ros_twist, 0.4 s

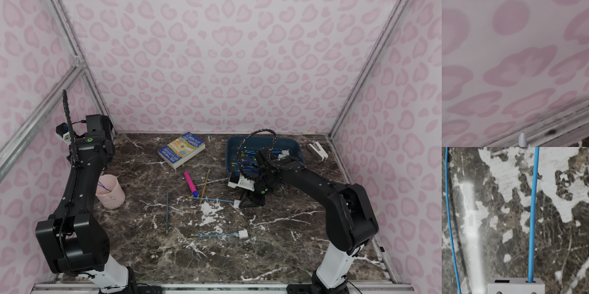R 286 -66 106, -13 59 -79, 95 -15 -27, 24. L 359 497 271, 26 78 -57, 91 -40 -13, 1. Camera -133 39 890, 66 -3 -75, -2 -100 3

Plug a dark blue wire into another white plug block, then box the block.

right_twist: {linear: {x: 0.085, y: 0.118, z: 0.073}, angular: {x: 0.09, y: 0.66, z: -0.60}}
right_gripper: {position: 0.012}
left_twist: {linear: {x: -0.010, y: -0.167, z: -0.026}, angular: {x: 0.06, y: 0.41, z: -1.16}}
left_gripper: {position: 0.000}
